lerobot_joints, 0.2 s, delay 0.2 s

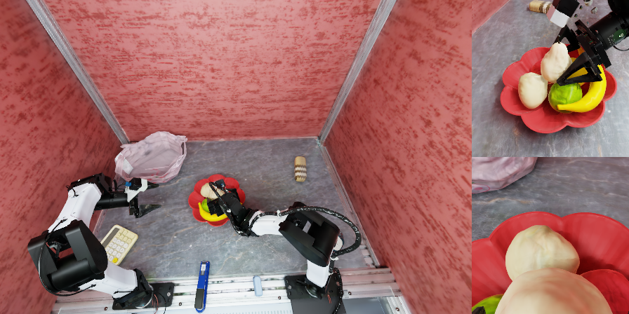R joints 51 108 50 29 17 15, 345 41 85, 76 45 -46, 48 -87 -6, 86. L joints 23 93 69 -79 66 109, 292 262 204, 27 -87 -40, -96 -26 -9, 80. Camera -62 -17 865, 62 -3 -78, -5 -100 0
{"right_j1.pos": 50.8, "right_j2.pos": 107.7, "right_j3.pos": 49.8, "right_j4.pos": 29.0, "right_j5.pos": 17.4, "right_j6.pos": 14.9, "right_grip.pos": 89, "left_j1.pos": 23.0, "left_j2.pos": 92.9, "left_j3.pos": 69.5, "left_j4.pos": -78.8, "left_j5.pos": 65.9, "left_j6.pos": 109.2, "left_grip.pos": 84}

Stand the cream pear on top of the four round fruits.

{"right_j1.pos": 50.9, "right_j2.pos": 107.3, "right_j3.pos": 50.2, "right_j4.pos": 29.3, "right_j5.pos": 17.6, "right_j6.pos": 14.8, "right_grip.pos": 90, "left_j1.pos": 23.0, "left_j2.pos": 92.9, "left_j3.pos": 69.5, "left_j4.pos": -78.8, "left_j5.pos": 65.9, "left_j6.pos": 109.2, "left_grip.pos": 85}
